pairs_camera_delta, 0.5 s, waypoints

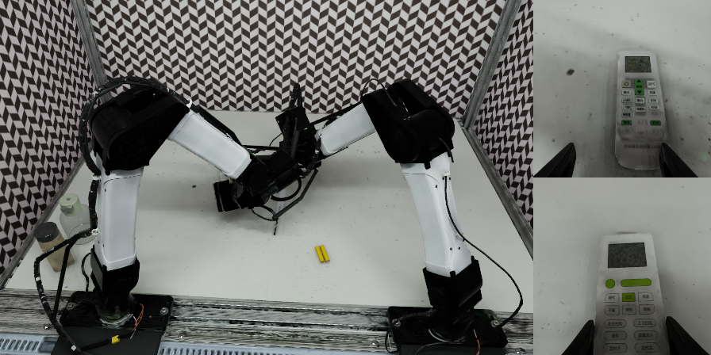R 82 -59 1076, -1 -1 100, 100 -2 1, 55. L -78 36 966, -31 4 95, 93 -21 31, 69. Camera 707, 0 -75 -66

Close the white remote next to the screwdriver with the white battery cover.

R: position x=+1 y=+19 z=+12 rotation rx=-0.5 ry=-0.2 rz=+0.0 grip=-6 | L: position x=+1 y=-9 z=-6 rotation rx=+0.7 ry=+1.6 rz=-1.0 grip=+1
